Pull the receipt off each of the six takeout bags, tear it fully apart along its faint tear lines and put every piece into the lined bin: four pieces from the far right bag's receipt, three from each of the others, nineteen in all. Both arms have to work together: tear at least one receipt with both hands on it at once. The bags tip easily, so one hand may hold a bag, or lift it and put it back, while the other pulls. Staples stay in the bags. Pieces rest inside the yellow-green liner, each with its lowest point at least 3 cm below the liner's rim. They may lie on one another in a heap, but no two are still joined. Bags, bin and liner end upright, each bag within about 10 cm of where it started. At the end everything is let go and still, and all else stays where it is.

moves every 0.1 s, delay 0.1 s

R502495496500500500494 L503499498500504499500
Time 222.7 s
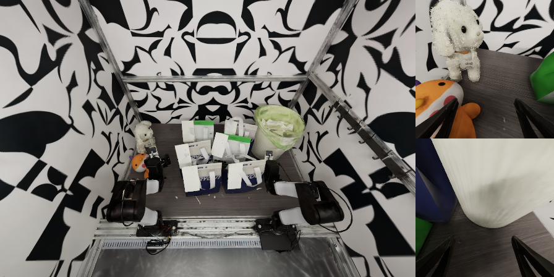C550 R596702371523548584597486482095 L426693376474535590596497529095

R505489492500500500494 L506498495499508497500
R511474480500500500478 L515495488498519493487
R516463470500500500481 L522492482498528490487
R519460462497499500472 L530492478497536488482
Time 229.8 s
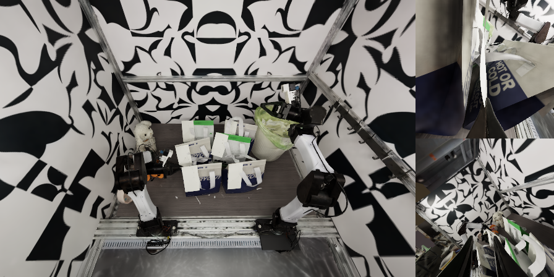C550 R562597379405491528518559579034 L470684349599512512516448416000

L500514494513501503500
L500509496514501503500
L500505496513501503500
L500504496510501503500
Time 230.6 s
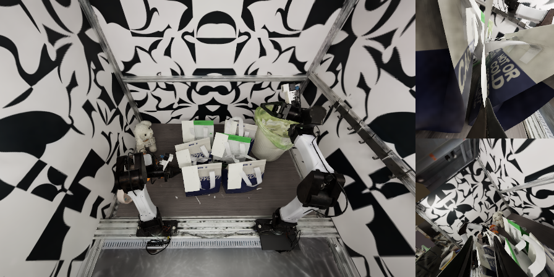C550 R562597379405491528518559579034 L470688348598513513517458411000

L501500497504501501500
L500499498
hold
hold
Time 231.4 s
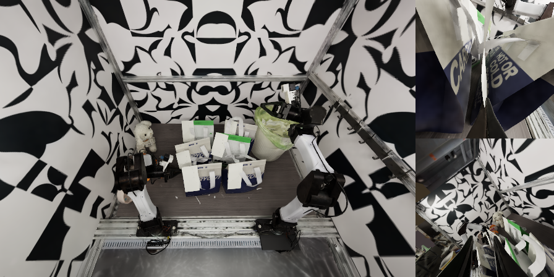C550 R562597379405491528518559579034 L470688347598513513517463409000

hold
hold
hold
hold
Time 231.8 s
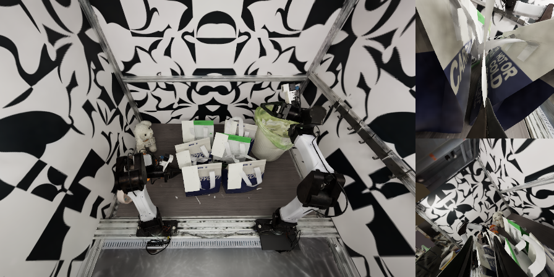C550 R562597379405491528518559579034 L470687347598513513517462409000

hold
hold
hold
L500495500
L500488500
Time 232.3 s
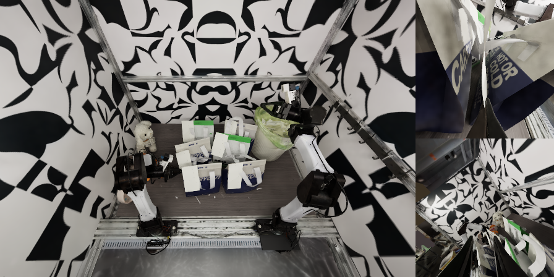C550 R562597379405491528518559579034 L470687347598513513517462409000

L500472500500499500500
L501456499501498500500
L501446498501495501500
L501444497500493500500
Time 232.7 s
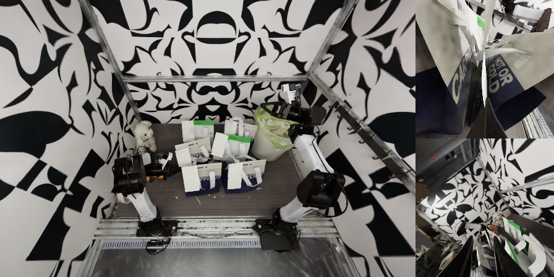C550 R562597379405491528518559579034 L470678347598514514518464409000

L501451497498491499500
L500459499496490497500
L500463501496490496500
L500462504497490495500
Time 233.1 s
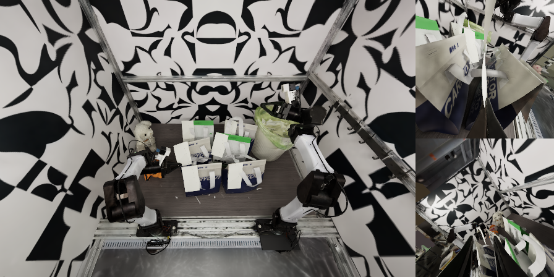C550 R562597379405491528518559579034 L470666345596517521526465410000

L500457505498489495500
L500452505499489495500
L508445508499492496500
L516442512499494497500
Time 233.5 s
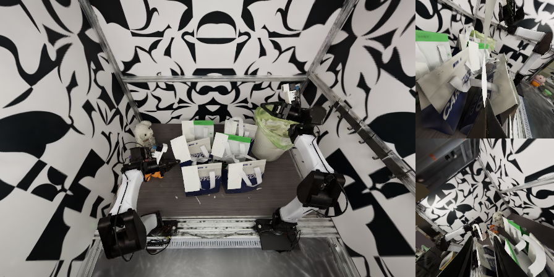C550 R562597379405491528518559579034 L470653344594515532535461415000

L538448520496503498500
L555449528497509498500
L569450535498515498500
L575455538498517498500
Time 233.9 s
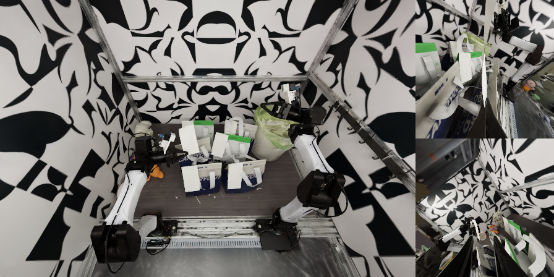C550 R562597379405491528518559579034 L487639349597516519524452416000

L577457537498518498500
L577455533500519497500
L573457529500519496500
L569461524498519496500
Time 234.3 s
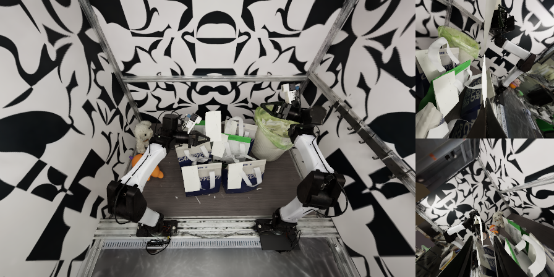C550 R562597379405491528518559579034 L513629363599516496505446416000

L561467518497518497500
L554470512496518497500
L538476504497515497500
L526482498497512497500
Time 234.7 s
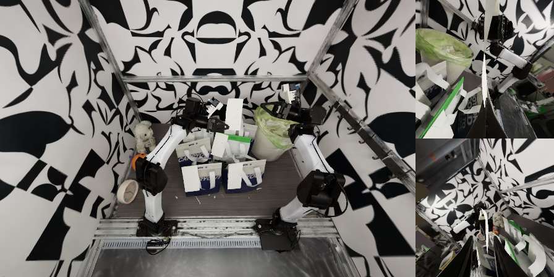C550 R562597379405491528518559579034 L533621372597514479491443418000

L512489493497508498500
L506490492500505498500
L503491492501504497500
L503490493503504497500
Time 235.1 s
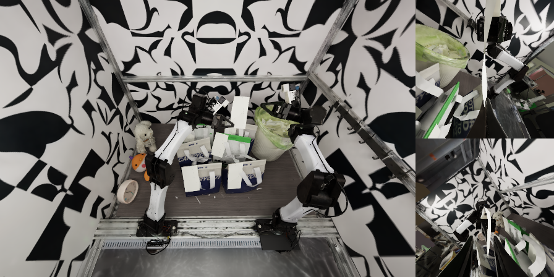C550 R562597379405491528518559579034 L535621371596514475489438422000

L503490493504503496500
L504490494505503496500
L503492495505503496500
L501490495505502497500
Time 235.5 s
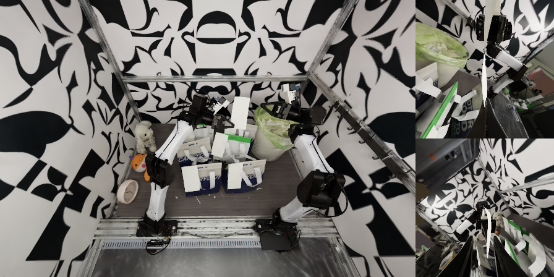C550 R562597379405491528518559579034 L536621370595513473487438423000

L500491497504501497500
L499493498503500498500
L499494498
L499495497
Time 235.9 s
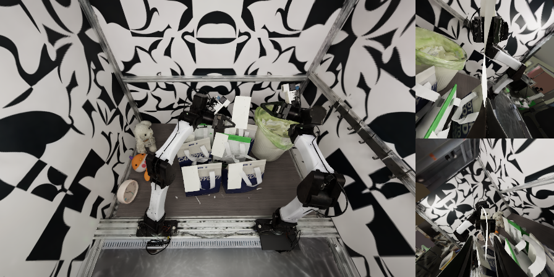C550 R562597379405491528518559579034 L536620371595512472485440421000

L498495497
L498496497
L499498498
hold
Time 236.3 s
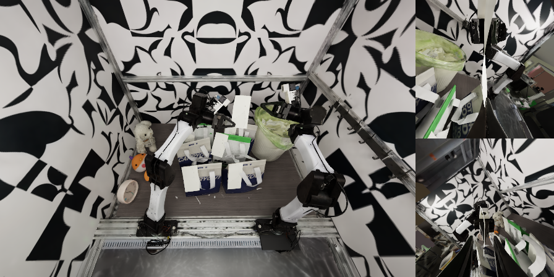C550 R562597379405491528518559579034 L536618369596511473484442420000

L501503502
L501503502
L501503502
L501503502
L501503502
L501503502
L501503501
L501503501
L501503501
L500503502
L500503502
R497499502 L500503502
R493498502 L500503502
R484496505 L500502502
R476494508 L500502502
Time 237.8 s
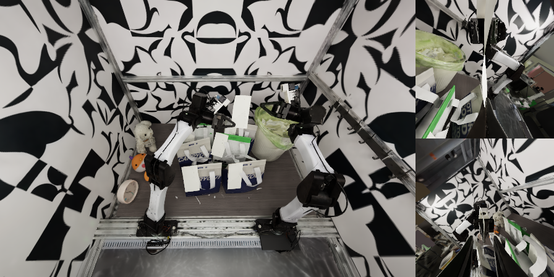C550 R560596379404491528517559579034 L536618369595511472484442420000

R471493510 L500502502
R471495513 L500502502
R475500515499504500500 L500502502
R479504517498504500500 L500502502
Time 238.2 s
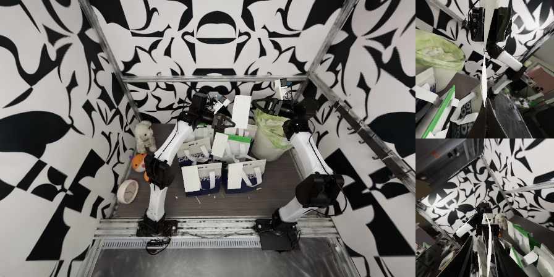C550 R549591379404490525515556581034 L536618369595511472484441421000

R487509517497504500500 L500502502
R493510516497503500500
R497511515497502500467
R499510513497501499467
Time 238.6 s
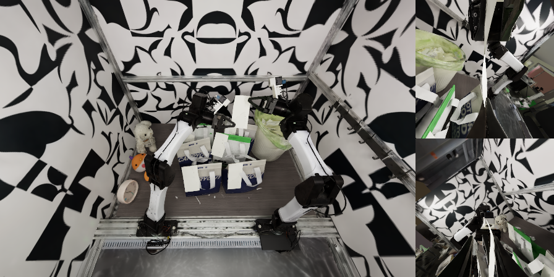C550 R546591381405489528517557580014 L536618369595511472483442420000

R499509511498500499486 L501502501
R498505504 L501503503
R498504503 L501503503
R498504503 L501502502
